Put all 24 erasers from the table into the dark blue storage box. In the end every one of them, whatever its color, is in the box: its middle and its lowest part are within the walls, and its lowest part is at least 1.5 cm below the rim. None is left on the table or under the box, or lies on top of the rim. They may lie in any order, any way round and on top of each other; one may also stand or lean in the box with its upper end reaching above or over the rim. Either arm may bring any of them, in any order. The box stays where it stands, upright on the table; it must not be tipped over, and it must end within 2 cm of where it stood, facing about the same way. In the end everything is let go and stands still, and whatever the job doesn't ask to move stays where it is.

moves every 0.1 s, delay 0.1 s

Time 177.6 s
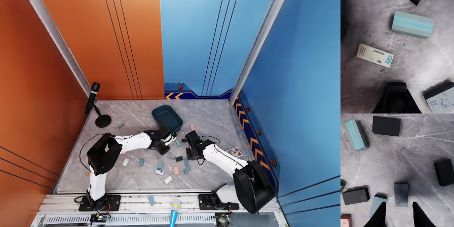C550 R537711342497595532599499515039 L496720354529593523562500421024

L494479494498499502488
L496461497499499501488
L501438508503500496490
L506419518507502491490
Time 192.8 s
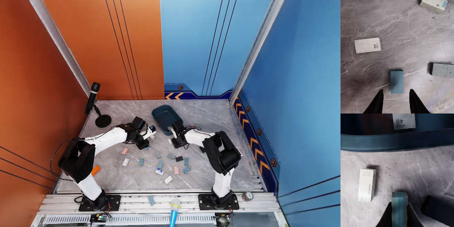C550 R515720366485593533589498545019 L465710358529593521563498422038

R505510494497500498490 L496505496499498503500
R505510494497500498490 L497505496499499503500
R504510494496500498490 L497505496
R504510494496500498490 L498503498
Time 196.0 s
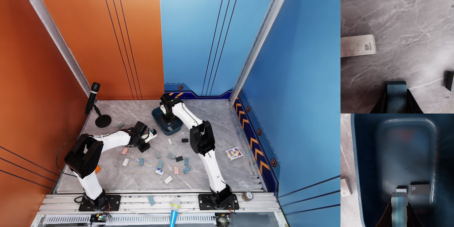C550 R498703399485595527585499553019 L466720359528593523564500423024

R498486510504498503490 L497510495497500502489
R499483508504499503490 L497510495497500502488
R499483507504499503490 L497510495498500502488
R499482507504499503490 L497509495498500502490
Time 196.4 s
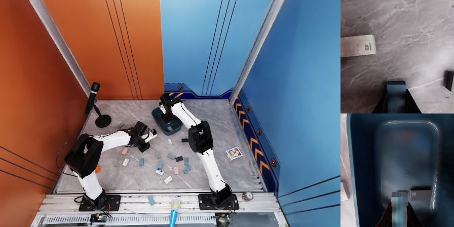C550 R498703400484595526584499554019 L466720359528593523564500423023

R499482507504499503490 L497509495498500502490
R500483507504499503490 L497509495498500502490
R500487505503499502490 L497509495498500502490
R500490502 L497509495497500502490
R498491501 L497509495498500502490
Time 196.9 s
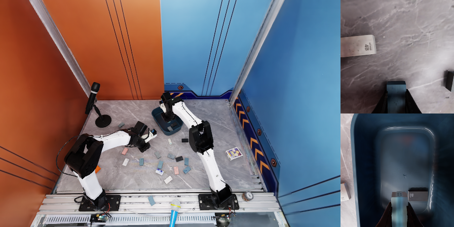C550 R498701402483594528584499555019 L466720359528593523564500423023

R498492500 L497509495498500502490
R499494500 L497509495498500502490
R499494499 L497509495498500502490
R499495499 L497510495497500502490
R499495499 L497509495497500502490
R500495500 L497509495498500502490
R500496500 L497509495498500502490
R500496500 L497509495498500502490
R500496500 L497509495497500502490
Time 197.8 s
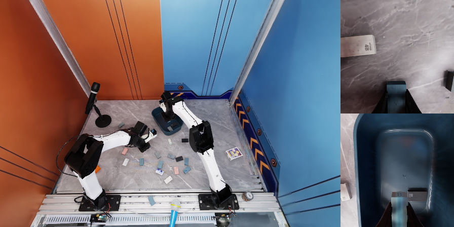C550 R498700402482594529584499555019 L466720359528593523564500423023

L497509495498500502490
L497509495498500502490
R500503500 L497509495497500502490
R500502500 L497509495497500502490
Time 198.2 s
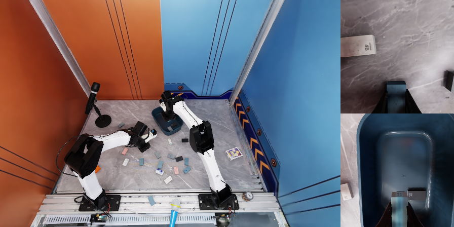C550 R498699402482594529584499555019 L466720359528593523564500423023

R500502500 L497509495498500502490
R500502500 L497510495497500502490
R500502500 L497509495497500502490
R500502500 L497509495498500502490
R501502500 L497509495498500502490
R500502500 L497509495497500502490
R499511502 L497509495497500502490
R498520503 L497509495498500502490
R497535506 L497509495498500502490
R496549507 L497509495497500502490
R496552508 L497509495497500502490
R495553510 L497509495498500502490
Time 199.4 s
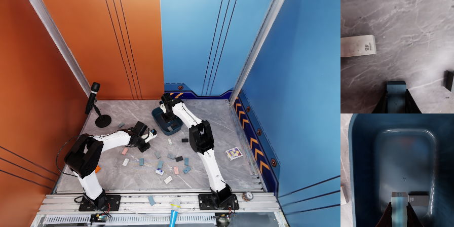C550 R498704403481593530584499555019 L466720359528593523564500423023

R496550508 L497509495498500502490
R498546505 L497510495497500502490
R500538502498501498515 L497510495497500502490
R500531501498501498515 L497510495497500502490
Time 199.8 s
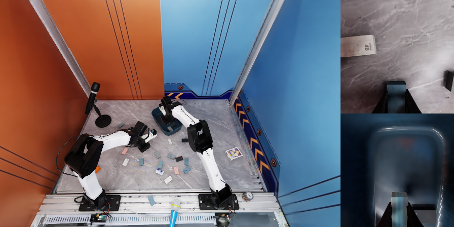C550 R496712405480593532584499555021 L466720359528593523564500423023

R502517498497501498512 L497509495498500502490
R504507494497501498500 L497509495498500502490
R510488490496502498500 L497500495497500502490
R516469487496503498500 L497491495497500502490
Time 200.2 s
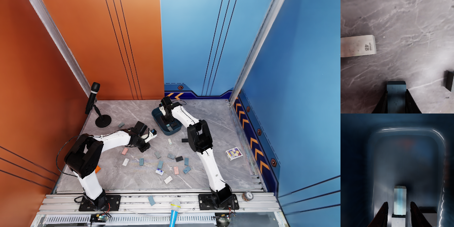C550 R497712405481593531584499555033 L466720359528593523564500423023

R530450484497506498500 L498472496498500501490
R542434484500509499500 L499452499500501499490
R561440485500511500505 L507430513504502495490
R574457483498512499505 L516411526510503489490
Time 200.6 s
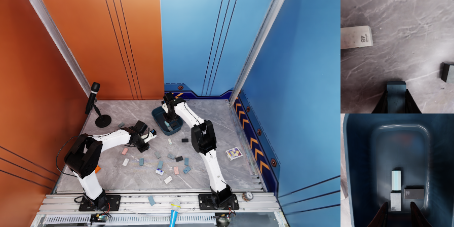C550 R505694401482593533586499550035 L465715357525595518564498423023

R581488481495512497500 L528411543512504486490
R580509481493511497500 L531422551511504485490
R570532484493508497500 L535444559509504486490
R561543490496507499500 L537466562507505487490
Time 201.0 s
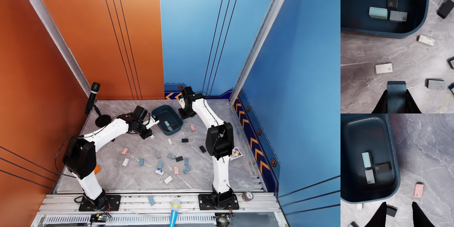C550 R533690396489595531593499536037 L475692374538588530561500421023

R539552499499506500500 L539482563506506488490
R521556505501505500500 L540483565508506487490
R505546511503503500500 L541480569510506485490
R497539512504501500500 L542478571512505484490
